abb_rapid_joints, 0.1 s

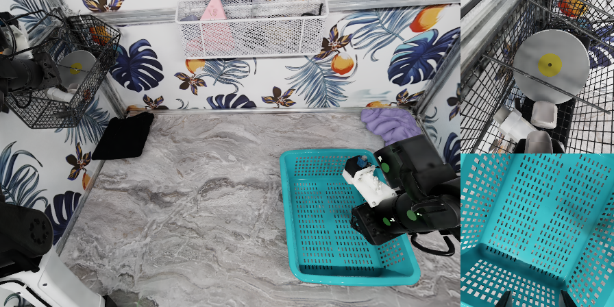R joints 22 67 64 -68 -1 -4, 227 -210 189, 30 15 -94, 43 -90 0, 36. L joints 21 107 126 -52 0 -1, 475 494 383, 77 32 -55, 38 -93 0, 15. Camera 0 -4 692, 61 12 -78, 8 -99 -9
T_ROB_R: MoveAbsJ [21.5,66.9,64.2,-67.5,-1.1,-4.2], vmax, fine, tool0;
T_ROB_R: g_MoveTo 36.4;
T_ROB_L: MoveAbsJ [21.5,106.9,125.7,-51.9,0.1,-0.6], vmax, fine, tool0;
T_ROB_L: g_MoveTo 15.5;

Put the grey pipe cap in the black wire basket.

T_ROB_R: g_MoveTo 36.6;
T_ROB_L: MoveAbsJ [21.4,106.9,126.2,-52.3,0.1,-0.5], vmax, fine, tool0;
T_ROB_L: g_MoveTo 0.0;
